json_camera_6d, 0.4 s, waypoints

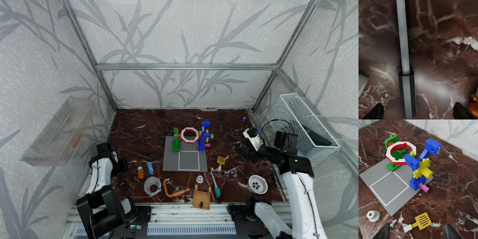R 295 126 701, -57 -12 81, 73 -53 44, 58. L -337 295 829, -5 51 86, 90 -35 26, 72. Camera 894, 0 -64 -77
{"right": {"position": [0.295, 0.126, 0.701], "rotation": [-0.374, -0.843, -0.387, 0.729, -0.525, 0.440], "gripper": 0.058}, "left": {"position": [-0.337, 0.295, 0.829], "rotation": [-0.432, -0.787, 0.441, 0.901, -0.350, 0.257], "gripper": 0.072}}

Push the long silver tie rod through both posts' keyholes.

{"right": {"position": [0.294, 0.126, 0.701], "rotation": [-0.374, -0.842, -0.388, 0.728, -0.526, 0.440], "gripper": 0.058}, "left": {"position": [-0.345, 0.313, 0.836], "rotation": [-0.455, -0.752, 0.477, 0.889, -0.351, 0.295], "gripper": 0.072}}
